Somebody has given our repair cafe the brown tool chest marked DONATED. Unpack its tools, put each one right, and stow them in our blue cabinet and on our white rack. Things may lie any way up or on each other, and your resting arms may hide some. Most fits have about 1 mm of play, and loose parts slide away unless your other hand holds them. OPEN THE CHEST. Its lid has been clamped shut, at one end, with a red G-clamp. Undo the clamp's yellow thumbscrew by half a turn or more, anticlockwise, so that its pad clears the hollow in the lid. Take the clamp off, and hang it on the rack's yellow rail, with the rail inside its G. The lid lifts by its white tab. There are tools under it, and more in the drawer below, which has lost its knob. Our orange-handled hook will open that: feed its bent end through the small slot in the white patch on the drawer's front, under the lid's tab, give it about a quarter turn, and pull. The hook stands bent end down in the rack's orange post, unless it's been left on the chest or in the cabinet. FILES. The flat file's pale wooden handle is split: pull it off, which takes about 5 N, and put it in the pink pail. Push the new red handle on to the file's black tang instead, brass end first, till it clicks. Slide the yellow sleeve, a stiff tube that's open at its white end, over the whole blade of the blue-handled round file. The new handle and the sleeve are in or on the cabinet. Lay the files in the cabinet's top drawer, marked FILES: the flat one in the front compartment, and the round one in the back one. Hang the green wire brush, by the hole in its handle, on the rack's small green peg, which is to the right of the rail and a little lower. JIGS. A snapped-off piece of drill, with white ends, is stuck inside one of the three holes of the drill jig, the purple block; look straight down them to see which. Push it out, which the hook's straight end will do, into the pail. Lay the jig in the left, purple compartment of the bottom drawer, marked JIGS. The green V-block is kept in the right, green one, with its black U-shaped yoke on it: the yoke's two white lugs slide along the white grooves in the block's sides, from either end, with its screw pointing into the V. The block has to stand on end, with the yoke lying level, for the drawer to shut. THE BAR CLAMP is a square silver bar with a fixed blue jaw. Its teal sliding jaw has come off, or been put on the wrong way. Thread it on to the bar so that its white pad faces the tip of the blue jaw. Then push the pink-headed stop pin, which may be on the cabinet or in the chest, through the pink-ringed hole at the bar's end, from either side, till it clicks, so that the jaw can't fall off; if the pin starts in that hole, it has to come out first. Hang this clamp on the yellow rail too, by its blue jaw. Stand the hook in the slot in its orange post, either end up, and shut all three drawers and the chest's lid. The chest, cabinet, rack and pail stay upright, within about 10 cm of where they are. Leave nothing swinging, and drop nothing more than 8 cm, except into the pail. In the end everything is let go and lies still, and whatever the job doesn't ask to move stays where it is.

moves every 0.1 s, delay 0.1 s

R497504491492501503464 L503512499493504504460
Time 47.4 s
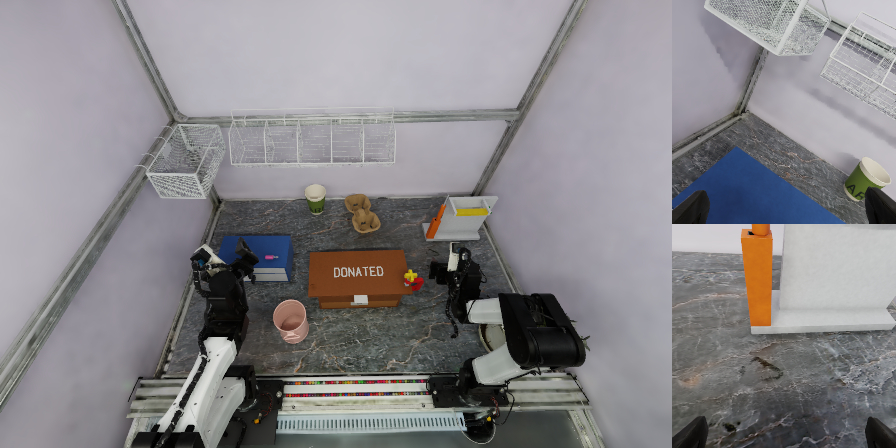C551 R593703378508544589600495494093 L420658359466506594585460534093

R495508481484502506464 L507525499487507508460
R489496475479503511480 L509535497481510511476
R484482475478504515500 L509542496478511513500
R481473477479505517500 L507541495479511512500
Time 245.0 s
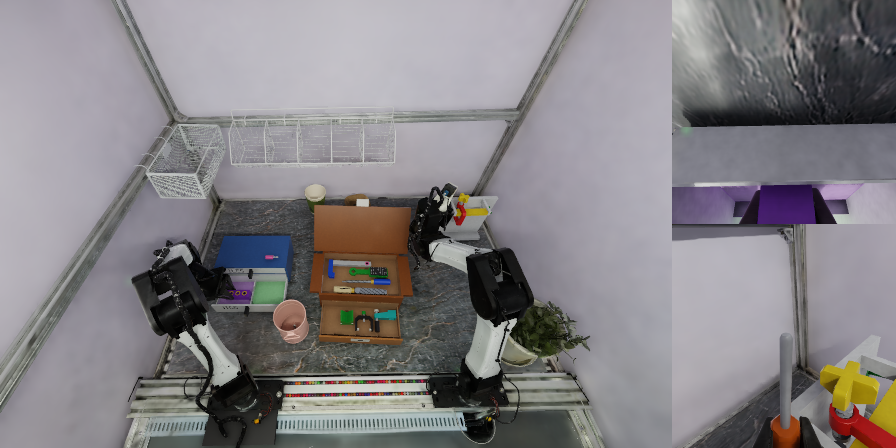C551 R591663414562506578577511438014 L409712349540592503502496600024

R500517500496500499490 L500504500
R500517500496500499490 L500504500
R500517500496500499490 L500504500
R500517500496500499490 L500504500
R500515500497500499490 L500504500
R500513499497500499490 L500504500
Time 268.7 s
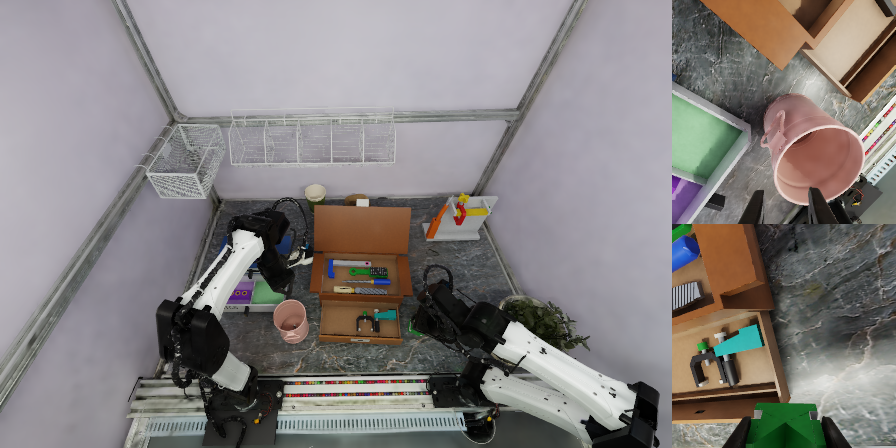C551 R554693318475591535589535471040 L462677337519597486555477420025

L514502498504527500500
L514502498504528500500
L515502498505529500500
L515503499505529501500
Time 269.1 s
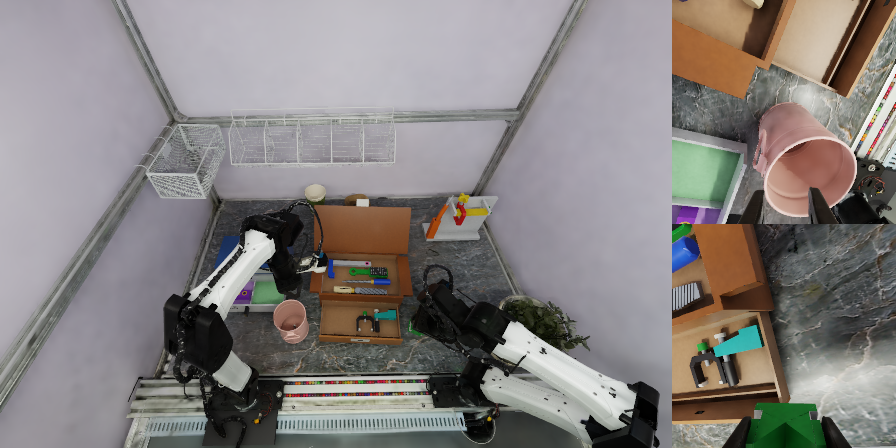C551 R554693319476590535589535470040 L468678335518597483534478408025

L515503499505529501500
L515504501505528501500
L515505501505528500500
L516505502506528500500
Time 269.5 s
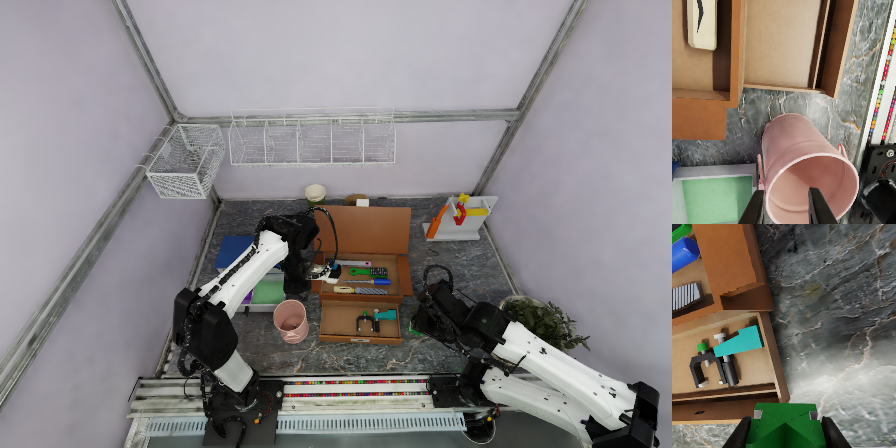C551 R555693319476590535589535470040 L475679333513597481501481402025

L517506502506528499500
L518506503507528499500
L519507504507528499500
L519508504508529498500
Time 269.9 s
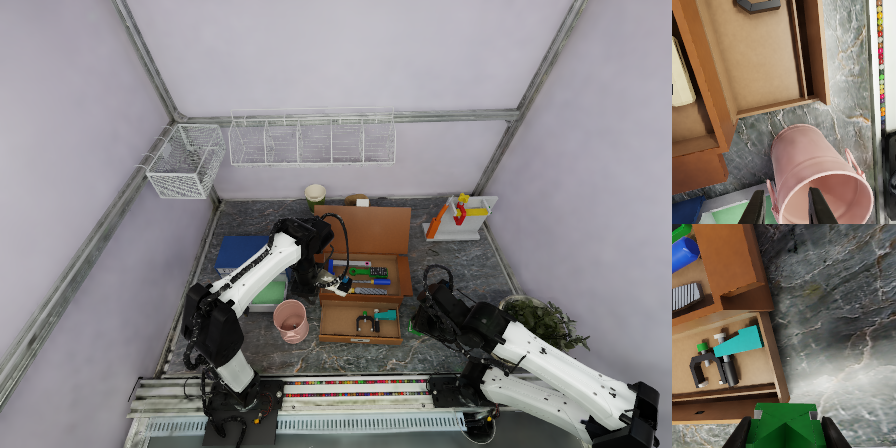C551 R555693319476590535589535470040 L481680331509598480473484405025

L520509505508529498500
L520509504508528498500
L520510504507528498500
L521511505507527498500
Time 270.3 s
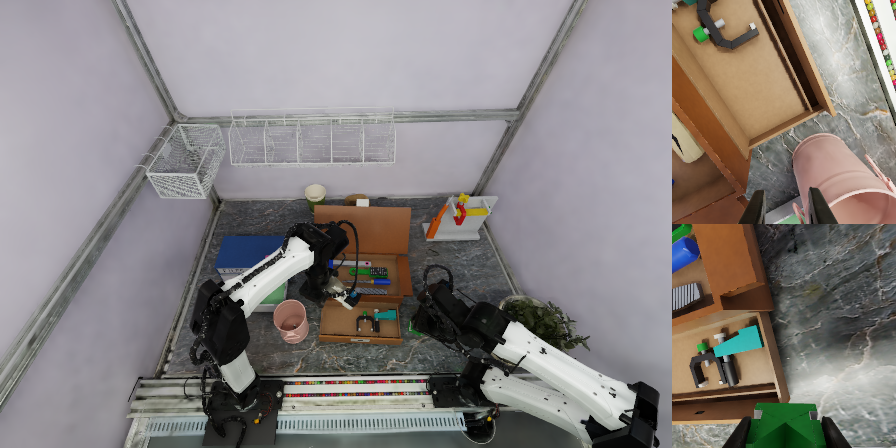C551 R555693319476590535589535470040 L488683330506598482446488417025

L521511505507527498500
L522512505507527497500
L522513505507528497500
L523515505508528497500
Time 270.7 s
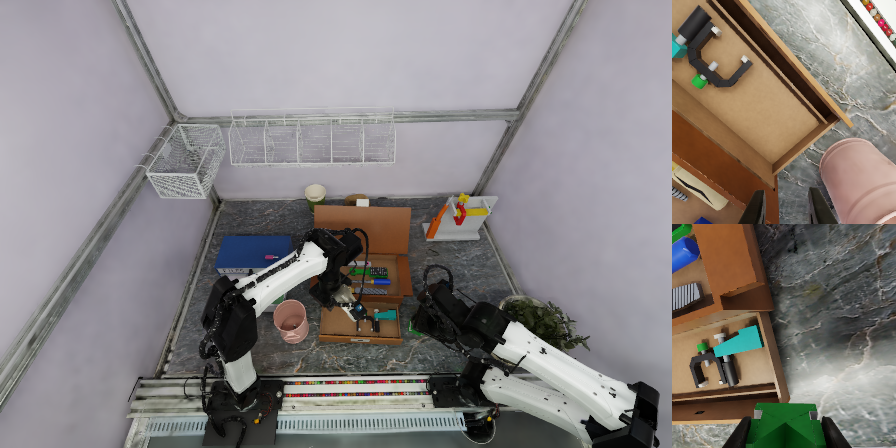C551 R555693319476590535589535470040 L495687329504599484425493435025

L524517504508527497500
L524518504507527497500
L524522503506526498500
L523525502506525499500
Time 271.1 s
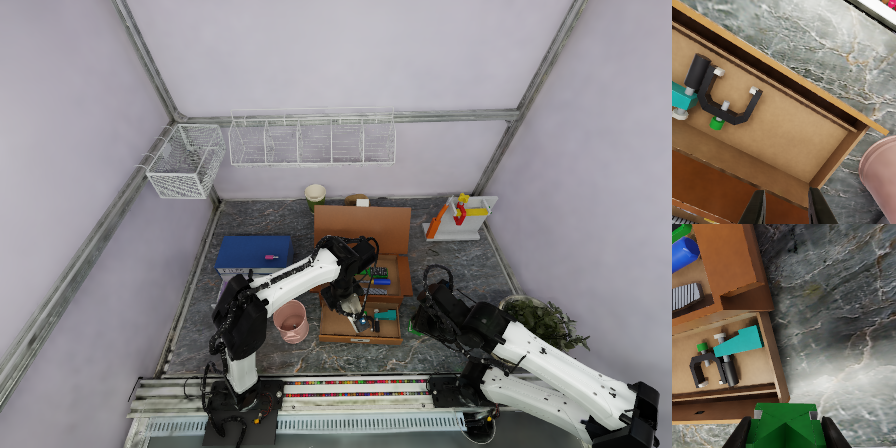C551 R555693319476590535589535470040 L503692328504599487409498458025

L522526502506523499500
L519524502506520499500
L514521503505515499500
L509521503504511500500
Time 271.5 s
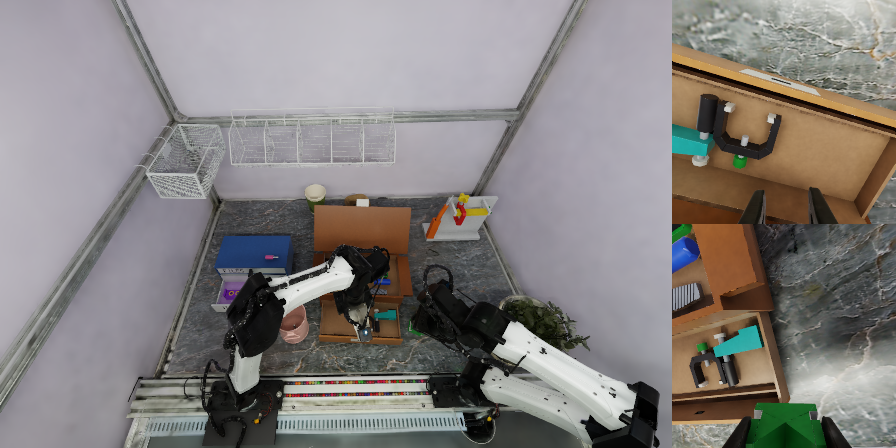C551 R555693319476590535589535470040 L510698326503599489402500478025

L504520503503507501500
L501519502502505502500
L500518501502504502500
L499514501502503502500
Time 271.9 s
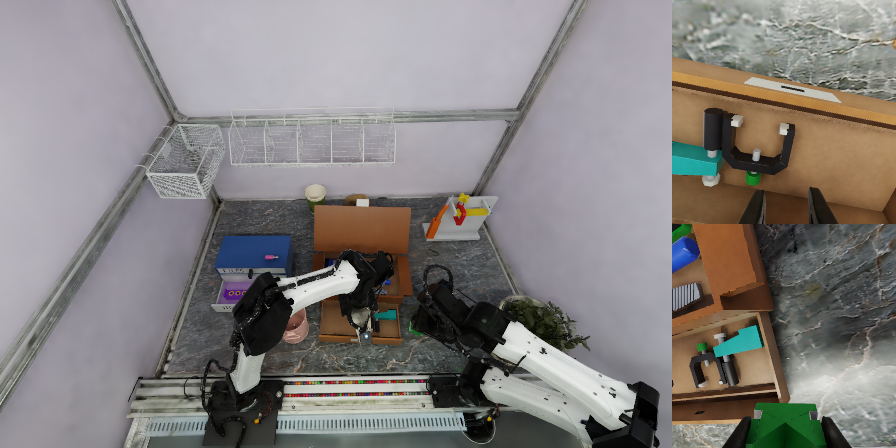C551 R555693319476590535589535470040 L513702326503599490401502488025

L497513501
L496514501
L494516500501500503500
L494515500500500503500
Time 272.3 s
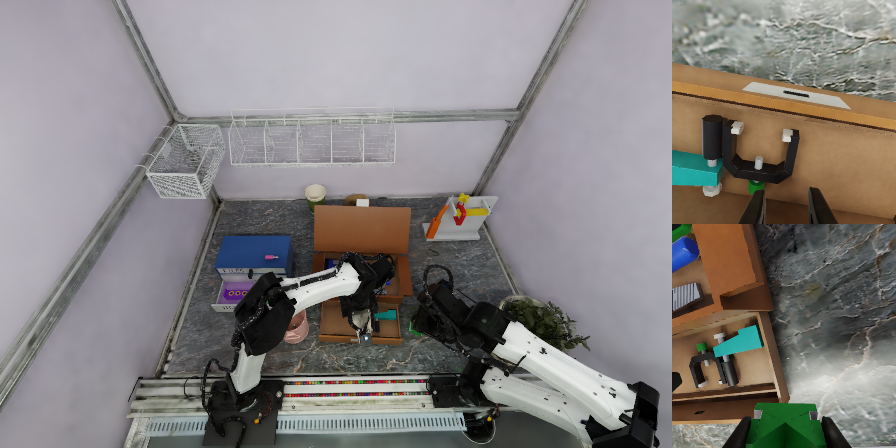C551 R555693319476591535589535470040 L514704326504599491401503490025

L495512500501499503500
L495510501501499503500
L495508501
L495508501
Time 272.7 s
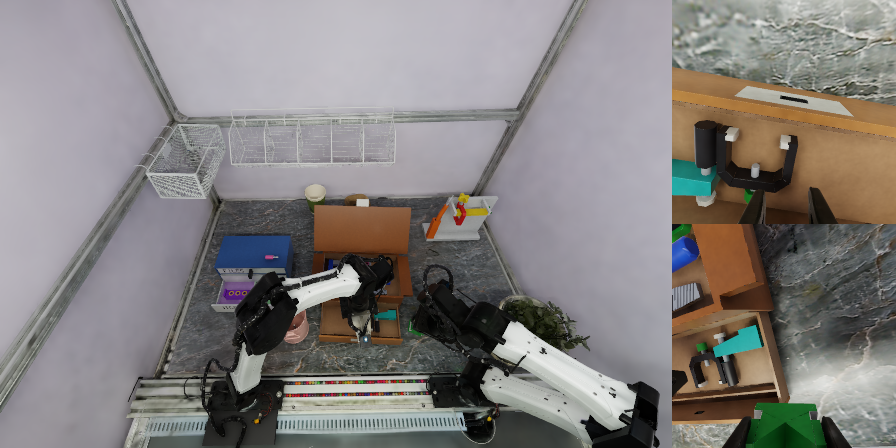C551 R555693319476591535589535470040 L513706326503599490400502490025

L495508501501499503500
L495507501501499503500
L495506500
L497504500
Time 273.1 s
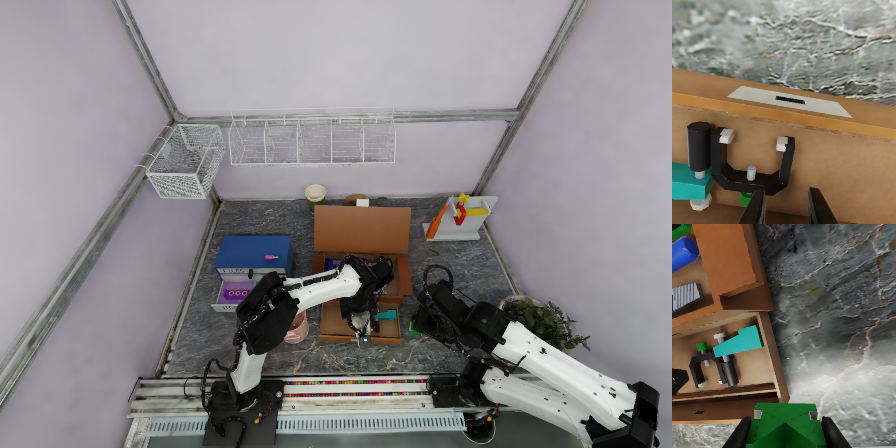C551 R555693319476591535589535470040 L513707326502600491400501490025

L498502500
hold
hold
hold
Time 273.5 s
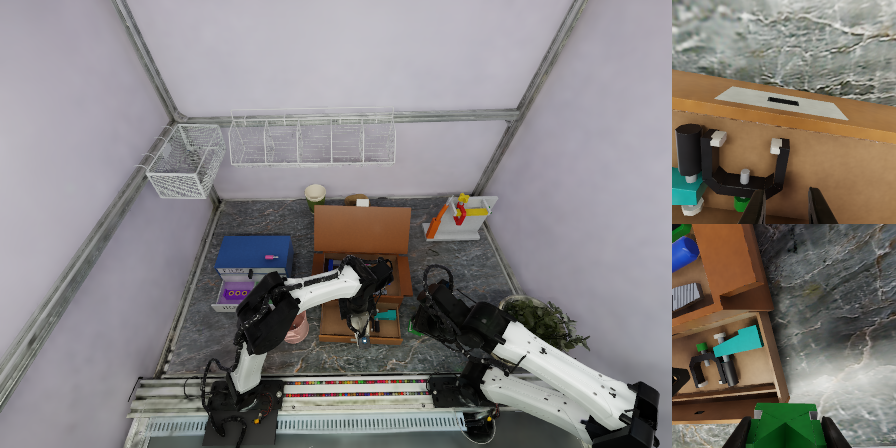C551 R555693319476591535589535470040 L512708326500600491400500490025

hold
L503505500500499499500
L506509500
L508511500500499498500
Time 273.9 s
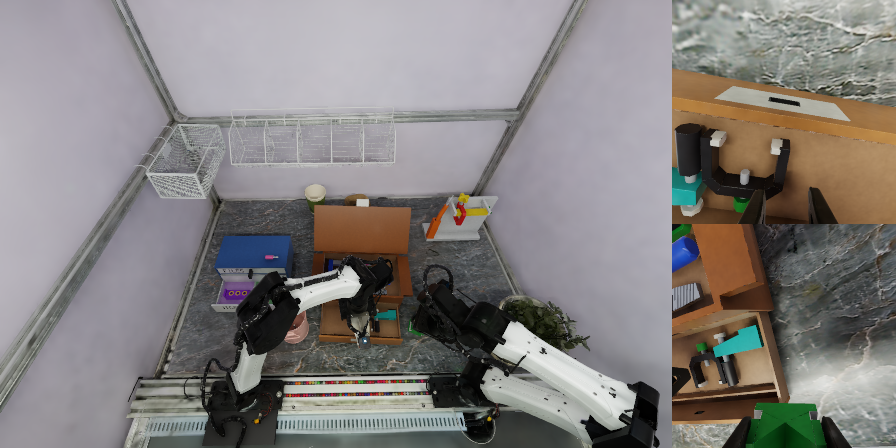C551 R555693319476591535589535470040 L512709326501600491401500489025

L506512499
L504510499
L503509499
L503508499
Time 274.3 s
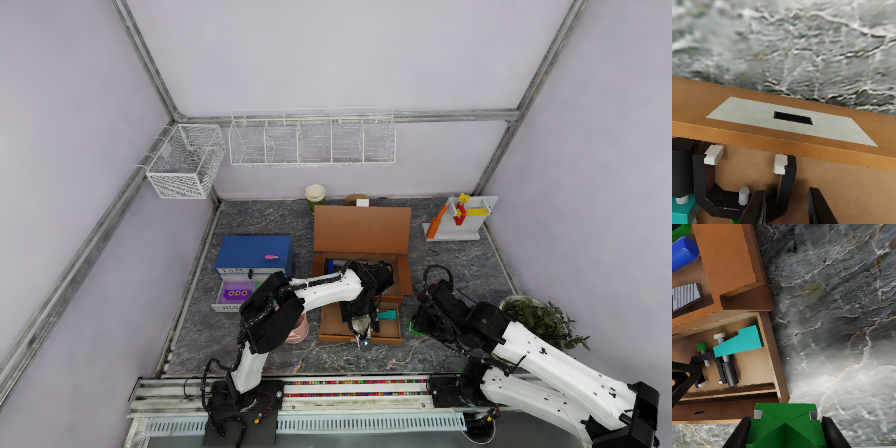C551 R555693319476591535589535470040 L513712326501600492401500489025

L502508498499500499500
L501507498
L502504499
L502502499
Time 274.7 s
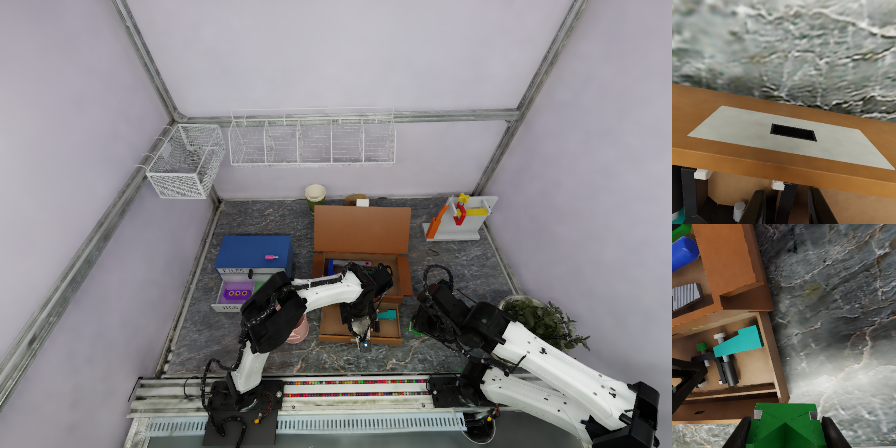C551 R555693319476591535589535470040 L513715325501600492401500489025

L502501499
L502500499
L501500499
L501500498
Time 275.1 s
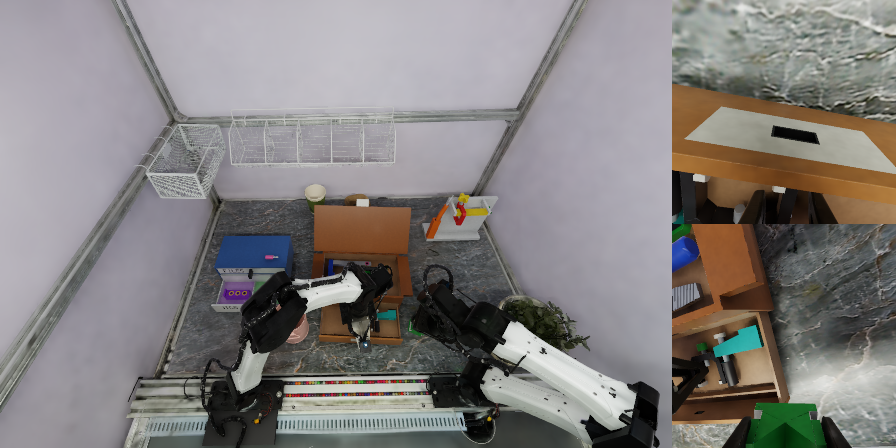C551 R555693319476591535589535470040 L513715325501600492401500489025

hold
L501500498
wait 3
L501500500499500500476
L500500500499500500476
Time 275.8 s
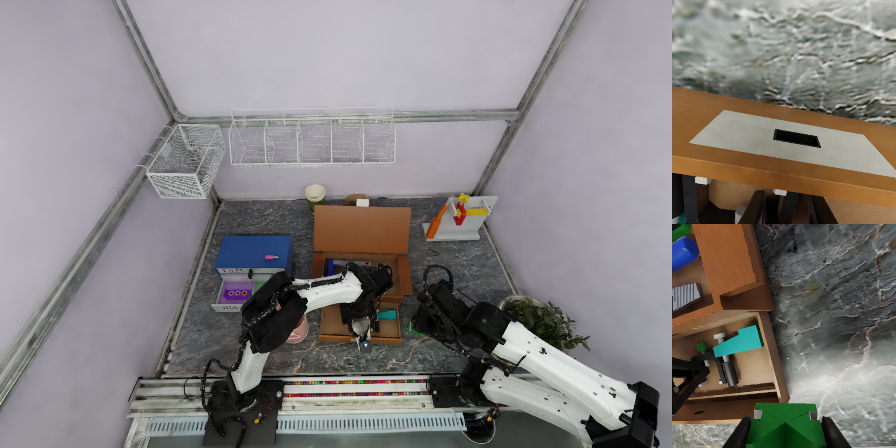C551 R555693319476591535589535470040 L513715325502600491401501489025

L500500500500500501492
L500500501500500501495
L500500501500500501495
L500500501500500501495
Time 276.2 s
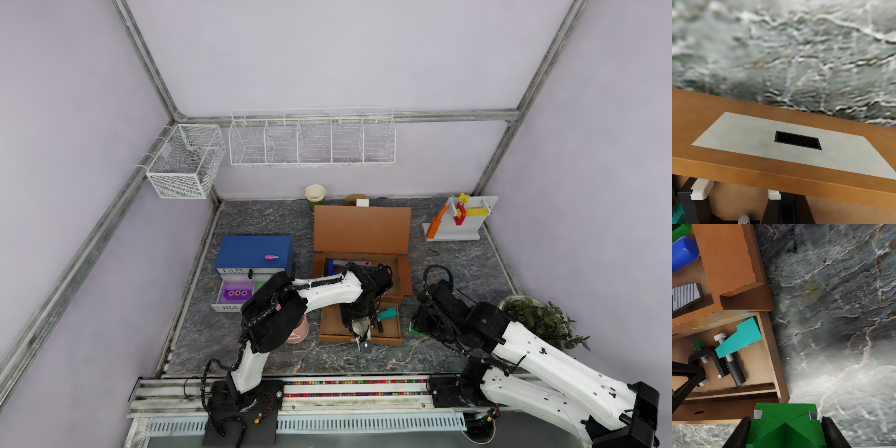C551 R555693319476591535589535470040 L513715325502600490401501489006

hold
hold
hold
hold
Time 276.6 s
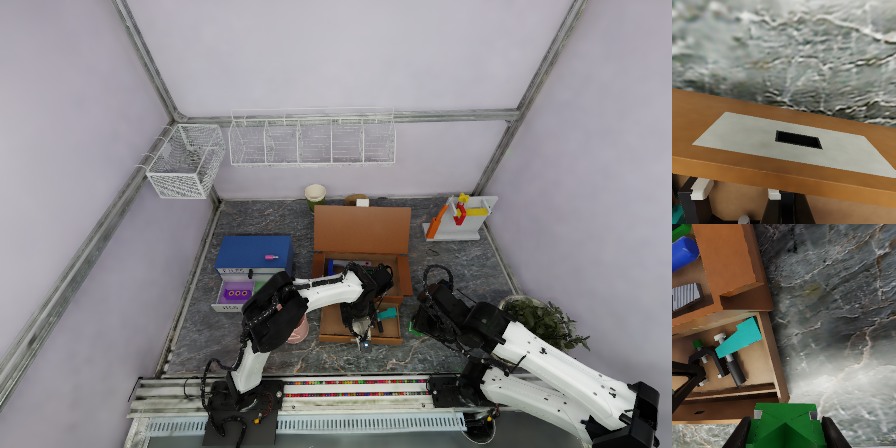C551 R555693319476591535589535470040 L513715325501599490401500489006

L492484496498500503495
L484468491496499506495
L473449489497496506495
L466435488498493504495
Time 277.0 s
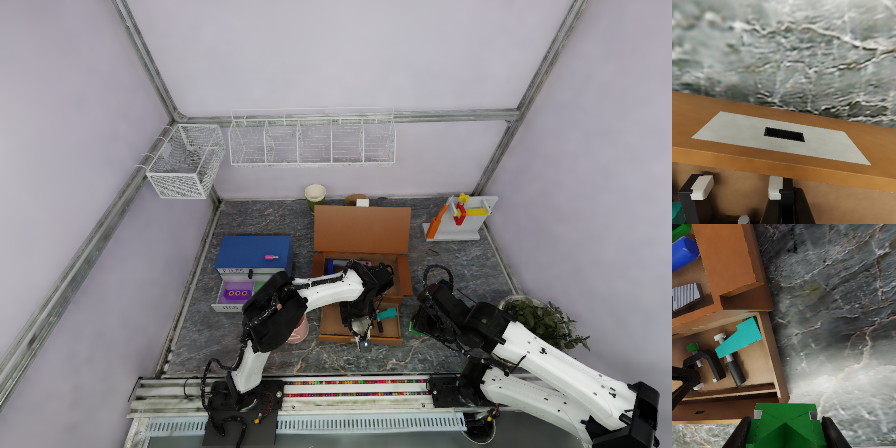C551 R555693319476591535589535470040 L512712324498599488401496488006

L456426488500488501495
L451423491501485500495
L445431495501480500495
L443439496501478500495
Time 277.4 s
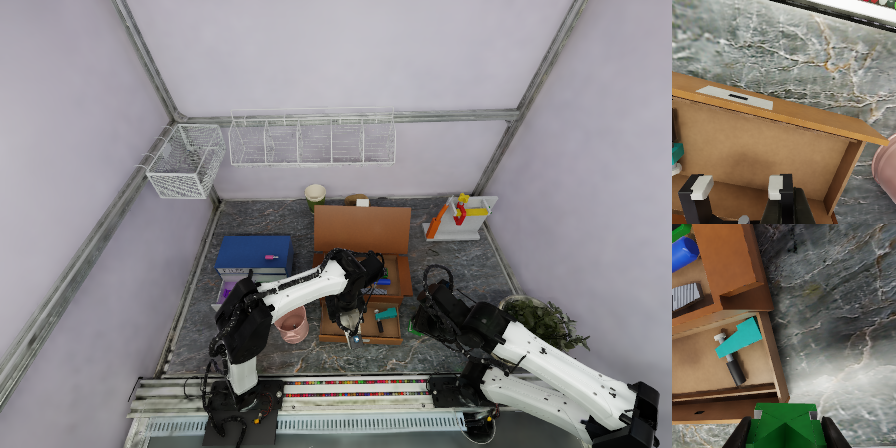C551 R555693319476591535589535470040 L501693321498599488402496478007

L445451499501476500495
L448458501502475499495
L452468504503474498495
L455475506504474496495
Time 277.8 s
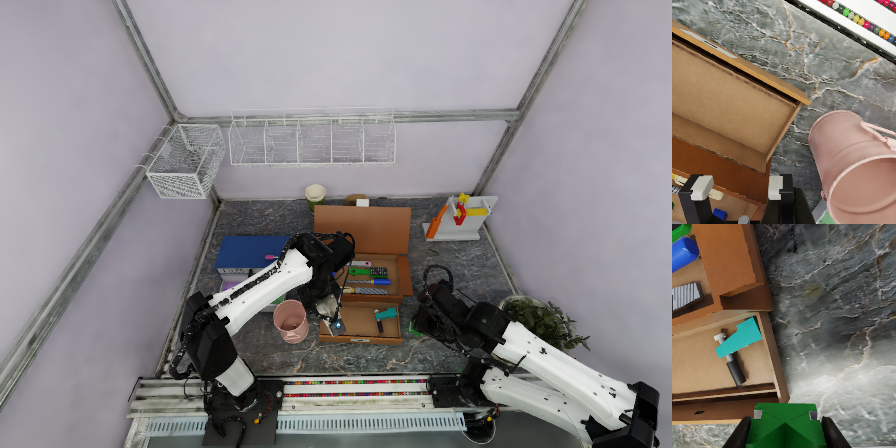C551 R555693319476591535589535470040 L485678323502599489411497455006

L457484505504474497495
L458490504503474498495
L462495505502474498495
L463498507501474499495
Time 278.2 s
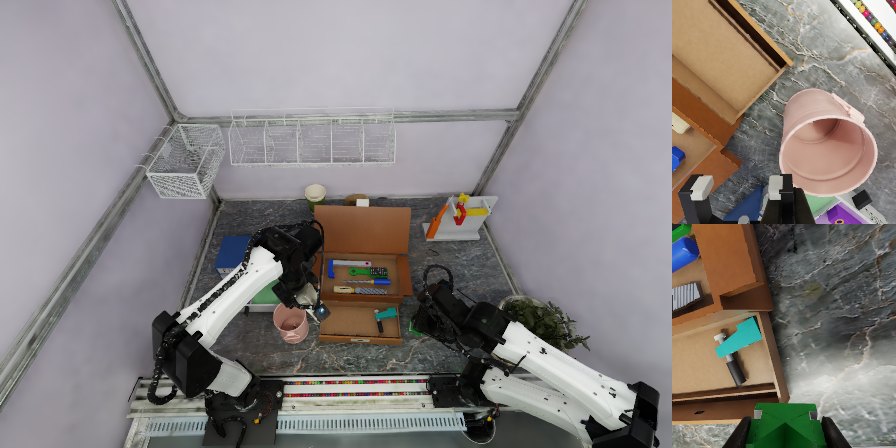C551 R555693319476591535589535470040 L473674326506600494425501434006

L465502510501474499495
L468505512501474499495
L469510515502474498495
L470512519504475498495
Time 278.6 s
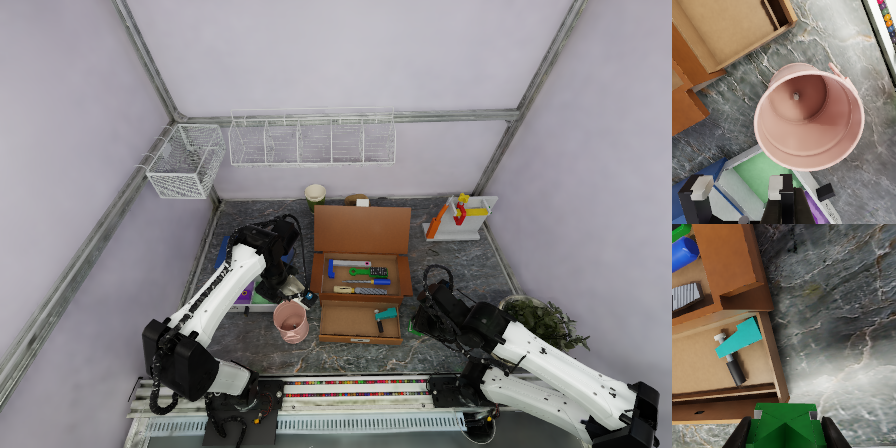C551 R555693319476591535589535470040 L460676331507600493449498414006

L472518522505476498495
L474522523506477498495
L481519519506483498495
L484523520505485498495
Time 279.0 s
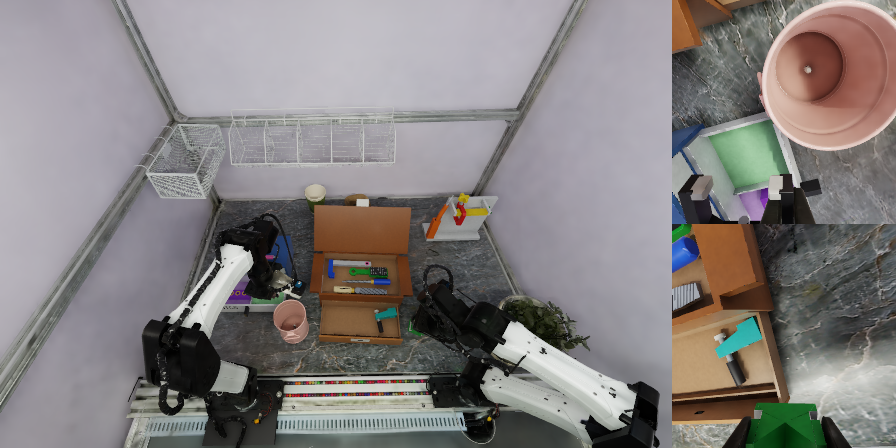C551 R555693319476591535589535470040 L450683335508600495472498404006

L485526521505486498495
L486526520504487499495
L489524518504489499495
L493520517505492499495
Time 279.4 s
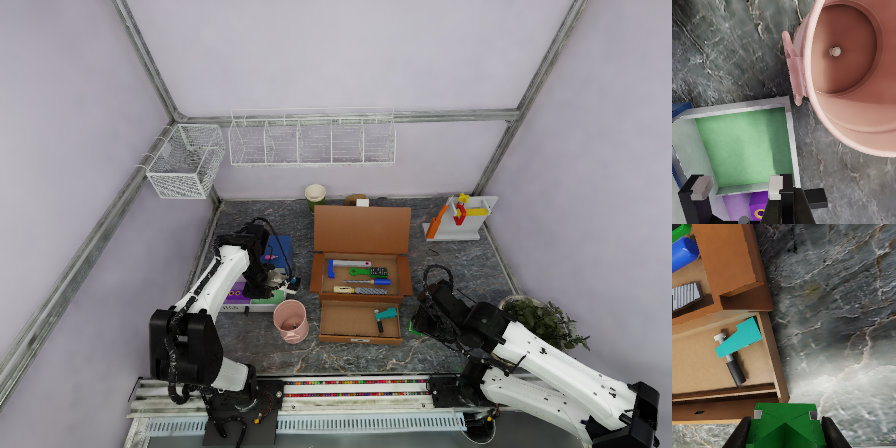C551 R555693319476591535589535470040 L445691339508600495486497401006

L493518515505493499495
L495511511505495499495
L496509510505496499495
L497507509504497499495
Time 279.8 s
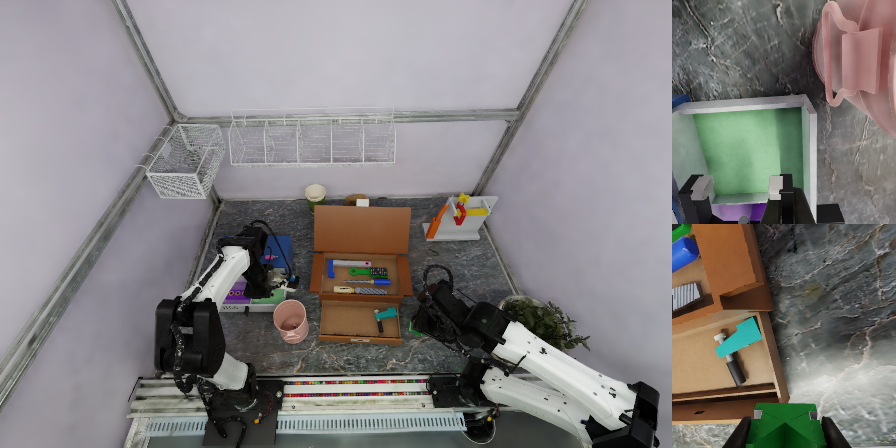C551 R555693319476591535589535470040 L443697342509600497492497400006

L497509507503497499495
L497509506502497499495
L497506505503497499495
L497505505503497499495
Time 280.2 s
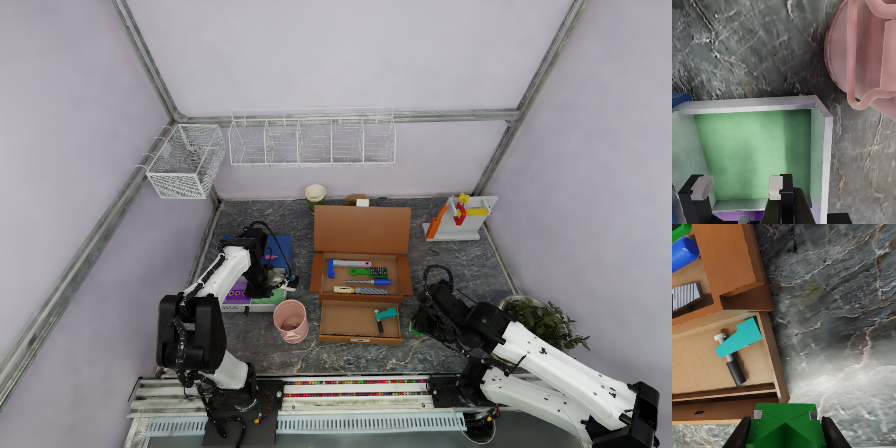C551 R555693319476591535589535470040 L443700344509600497493498400006

L497506504502497499495
L497508503501497499495
L498506502
L498503502502498499495
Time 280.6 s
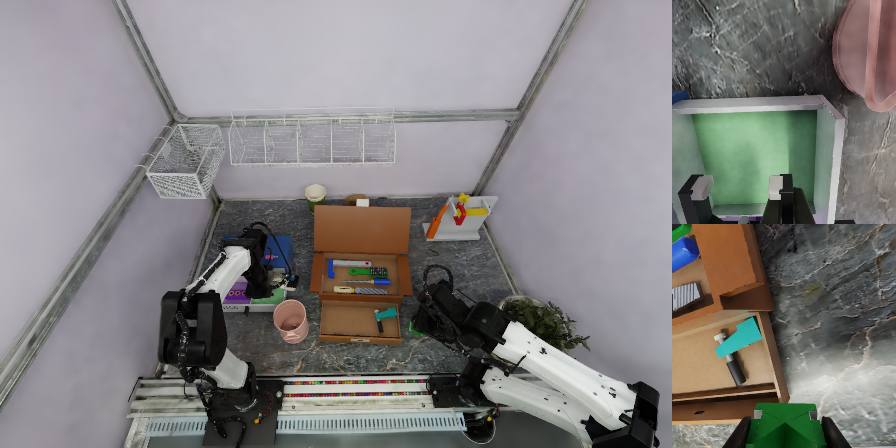C551 R555693319476591535589535470040 L442702344509600496495497400006

L499500502503498499495
L499499502503499499495
L499499501503499499495
L499499501503499499495
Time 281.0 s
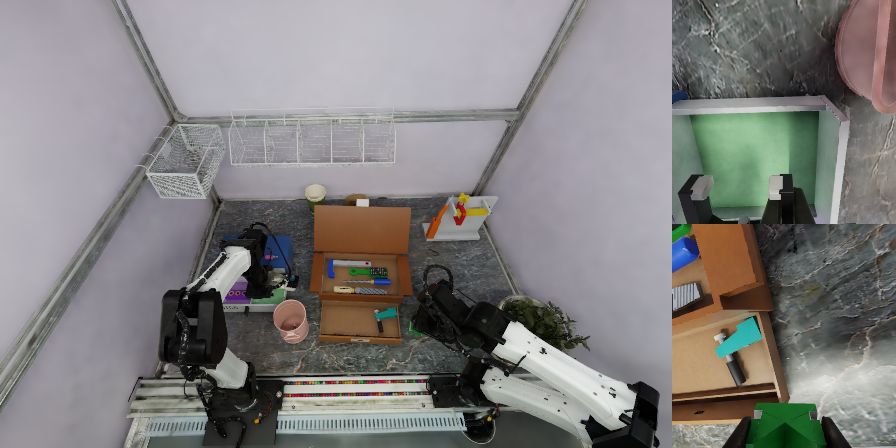C551 R555693319476591535589535470040 L442703344509600496495497400006

hold
L500496502
L501495502
L501496501
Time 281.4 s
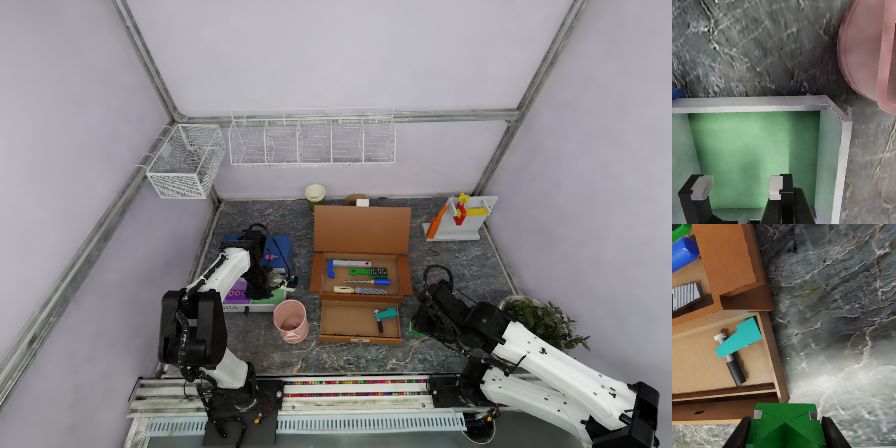C551 R555693319476591535589535470040 L441703344509600498496498400006

hold
hold
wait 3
L500509502
L501516503501500500495
